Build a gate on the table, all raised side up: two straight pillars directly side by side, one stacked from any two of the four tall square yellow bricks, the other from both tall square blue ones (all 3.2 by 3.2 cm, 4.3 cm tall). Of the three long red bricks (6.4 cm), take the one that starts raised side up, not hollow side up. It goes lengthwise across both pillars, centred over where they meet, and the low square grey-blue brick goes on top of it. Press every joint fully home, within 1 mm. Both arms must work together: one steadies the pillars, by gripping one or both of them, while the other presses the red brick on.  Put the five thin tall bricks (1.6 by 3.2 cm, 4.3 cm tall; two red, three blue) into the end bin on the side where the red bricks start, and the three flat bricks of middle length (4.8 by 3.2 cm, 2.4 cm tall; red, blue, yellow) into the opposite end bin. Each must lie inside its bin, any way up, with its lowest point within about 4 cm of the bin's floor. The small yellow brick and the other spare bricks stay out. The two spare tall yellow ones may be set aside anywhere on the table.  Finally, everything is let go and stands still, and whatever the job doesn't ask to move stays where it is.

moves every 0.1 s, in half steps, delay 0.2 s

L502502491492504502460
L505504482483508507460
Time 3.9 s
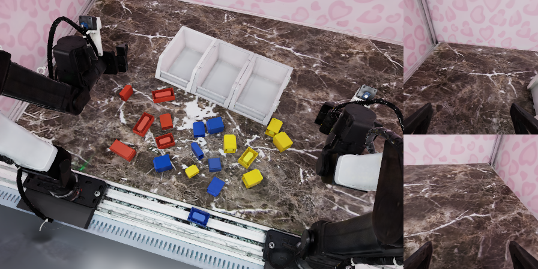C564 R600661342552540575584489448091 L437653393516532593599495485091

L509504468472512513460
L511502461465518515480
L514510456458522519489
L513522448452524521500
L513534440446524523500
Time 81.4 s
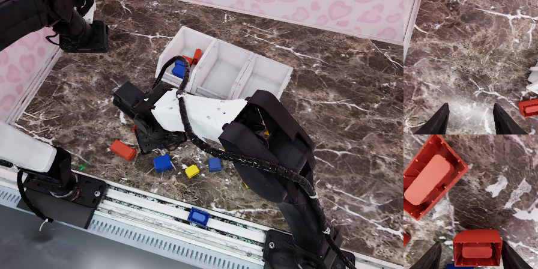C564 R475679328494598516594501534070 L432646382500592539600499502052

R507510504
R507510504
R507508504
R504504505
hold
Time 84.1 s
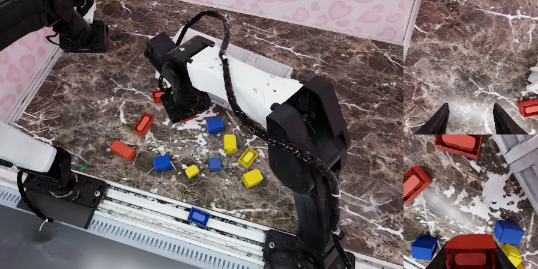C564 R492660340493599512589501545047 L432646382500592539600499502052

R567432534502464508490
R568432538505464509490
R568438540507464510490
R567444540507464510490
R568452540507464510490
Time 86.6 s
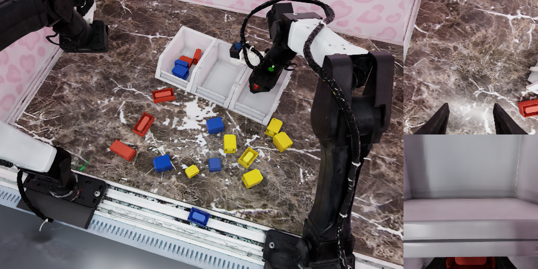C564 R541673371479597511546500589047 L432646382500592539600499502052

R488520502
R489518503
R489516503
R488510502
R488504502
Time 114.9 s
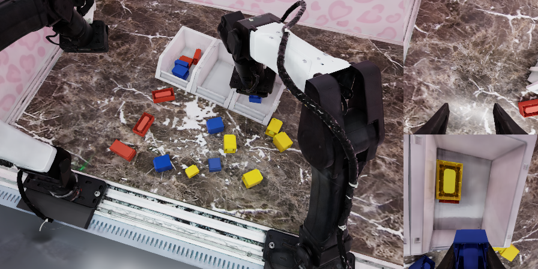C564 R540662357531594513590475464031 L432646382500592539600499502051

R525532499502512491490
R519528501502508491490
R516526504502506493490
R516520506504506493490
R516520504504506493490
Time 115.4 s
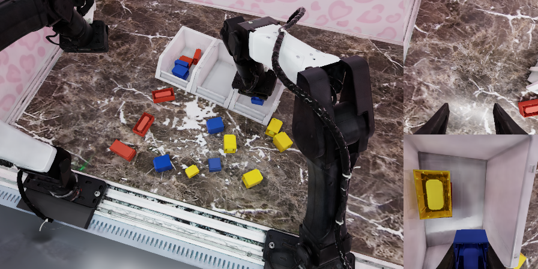C564 R542667358533594510587473459031 L432646382500592539600499502051

R516518504502506493490
R516516504502504493490
R516518504502504493490
R517514501502504491490
R515508502502504491490
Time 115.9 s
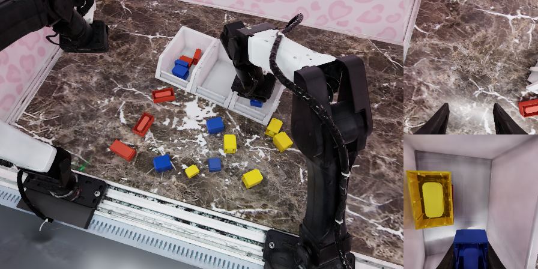C564 R543671358533594511587474458031 L432646382500592539600499502051

R515502502502504491490
R515500500500504492490
R515500500500504492490
R515500500500504492490
R513500500500504494490
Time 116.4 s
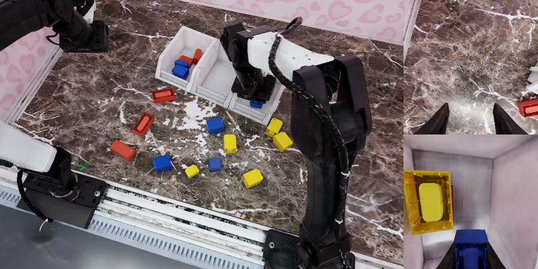C564 R543672358533594511587474458031 L432646382500592539600499502051

R510496499
R506496500
R504496499
hold
hold
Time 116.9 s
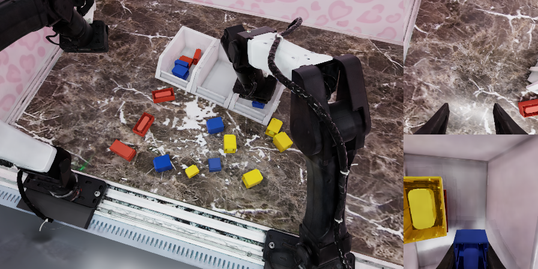C564 R544673358536593511585471457031 L432646382500592539600499502051

hold
hold
hold
hold
hold
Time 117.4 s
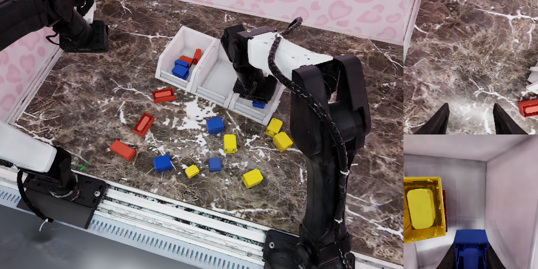C564 R545673358537592511585471456031 L432646382500592539600499502051

R498500501500500500514
R498500501500500500509
R500500500500500500508
hold
hold
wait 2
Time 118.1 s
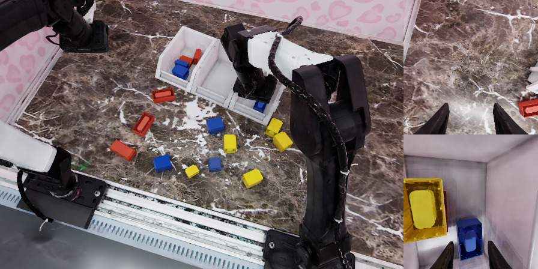C564 R545672359537592511585471456040 L432646382500592539600499502051

R499486498
R499472498
R499448498
R499430498
R496424493500496500500
R490422488498492501500
R477436478496478501500
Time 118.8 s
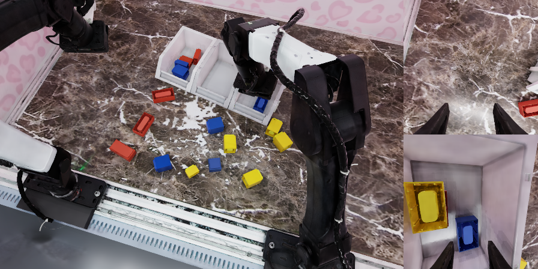C564 R544667359537592510585471457040 L432646382500592539600499502051

R464448469494466502500
R449462463492454502500
R439476458488446502500
R437486458486444502500
R438488460487444504500
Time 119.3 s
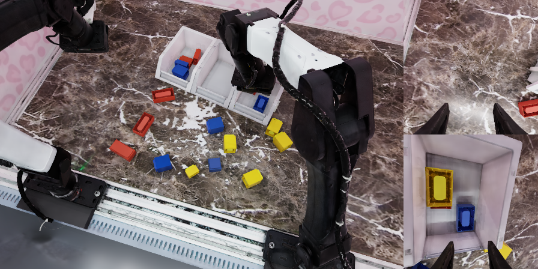C564 R541660356537592511590468469040 L432646382500592539600499502051

R438488460487444504500
R434486461490442507500
R431486465490442507500
R429486465488442510500
R429488465488442510500
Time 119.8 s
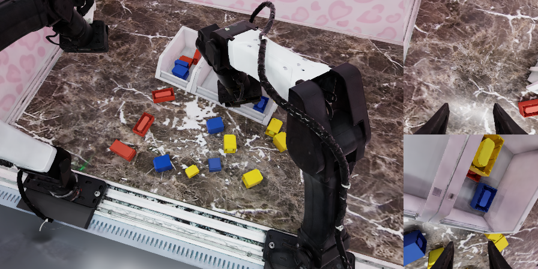C564 R531662348536593511593464503040 L432646382500592539600499502051

R430490463488444510500
R432490460488444510500
R430488463488442510500
R430488461486442510500
R430490461486442508500
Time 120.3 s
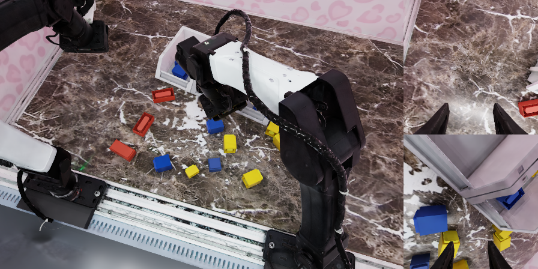C564 R519663341531594513586466539040 L432646382500592539600499502051

R431490458486442508500
R431492458484442509500
R431492458484442509500
R431494458484442509500
R430494456484442509500
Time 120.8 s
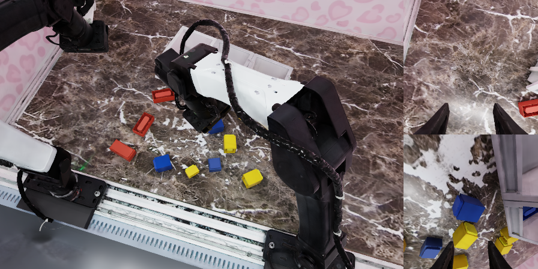C564 R508663334526596514568472568040 L432646382500592539600499502051

R428496457481442508500
R428498457481442508500
R428502457481442506500
R433508451478442503500
R434510449477442501500
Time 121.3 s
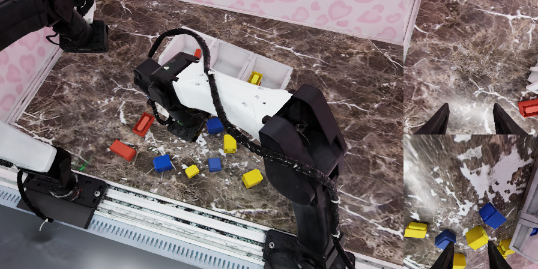C564 R498662329520597515546477586040 L432646382500592539600499502051

R436510448477442501500
R438508446477442501500
R440508445475440501500
R440508445475442501500
R457506455480456502500
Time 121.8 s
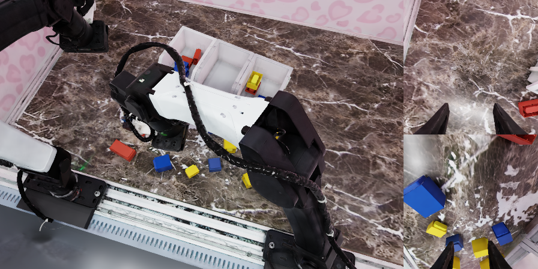C564 R486664322517598512515485598040 L432646382500592539600499502051

R462506457482460501500
R466506458482462501500
R463506459484462501500
R470508463484468501500
R477512465485474500500
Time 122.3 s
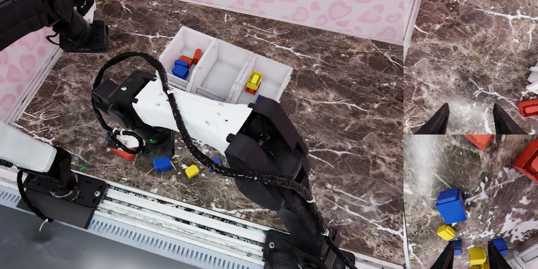C564 R479664318515599509492492599040 L432646382500592539600499502051

R482514470485480500500
R483518472488482502500
R481518470488482502500
R479518471489482503500
R479522471489482503500
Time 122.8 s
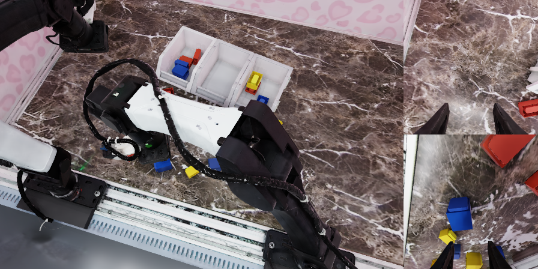C564 R477666315515599507481496598040 L432646382500592539600499502051

R480518475490484503500
R485516477490488503500
R485512479490490503500
R487510479490492503500
R487508479493492504500
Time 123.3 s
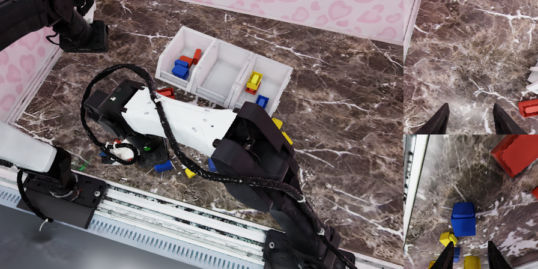C564 R475668314515599506476498597040 L432646382500592539600499502051

R488508481493492504500
R488506483493494504500
R494504487494496502500
R498504492
R501504496
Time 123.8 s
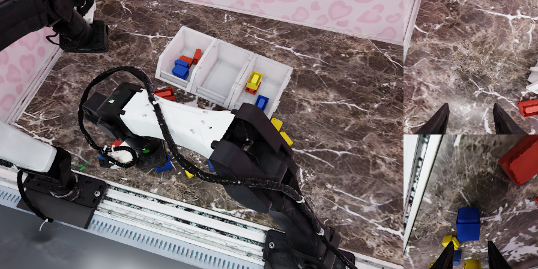C564 R474668312514599503473500596040 L432646382500592539600499502051

hold
hold
hold
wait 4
R502510501500500500514
R504522501500500500514
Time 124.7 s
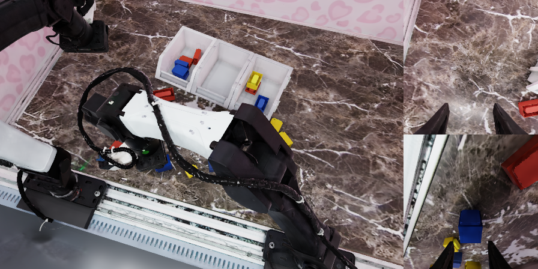C564 R474669311513599503472501596040 L432646382500592539600499502051

R505532503500500500508
R502532506
R498528509
R498518509
R498514509
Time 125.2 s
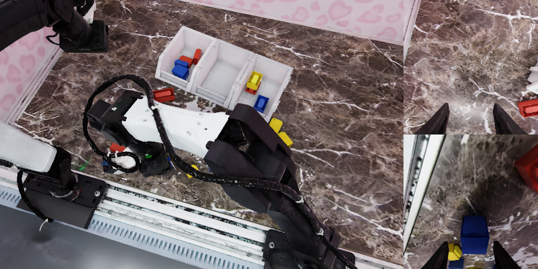C564 R475674311515599502472502596053 L432646382500592539600499502051

R499512511
R501514510
R501516510
R502518508
R500512508
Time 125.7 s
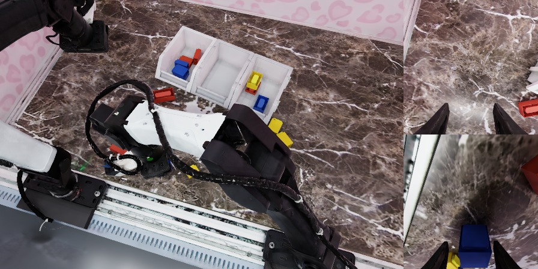C564 R475677311514599502472502596053 L432646382500592539600499502051

R500506508
R498500509
R500500506
R502498506
R502498506
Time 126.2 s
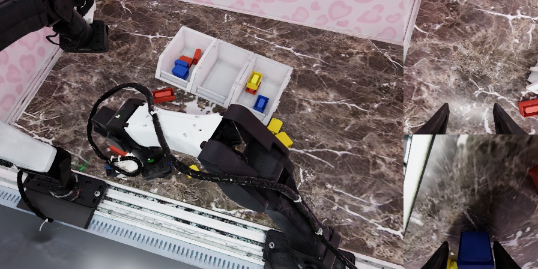C564 R475679311514599503471502596053 L432646382500592539600499502051

R502498506
R504498505
R503498503
hold
hold
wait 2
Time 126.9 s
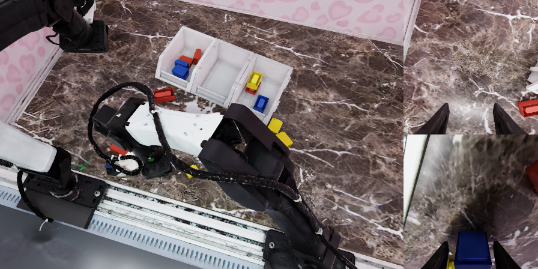C564 R475680311514599503471501596053 L432646382500592539600499502051

R500498500500500500460
R498498501500500500460
R498498501500500500465
R498498501500500500469
R498498501500500500469
R498498501500500500469
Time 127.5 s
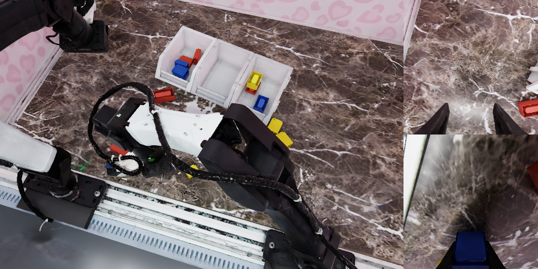C564 R475680311514599502471502596031 L432646382500592539600499502051

R498484501
R496470501
R508450506
R521436513
R547438525
R562434540
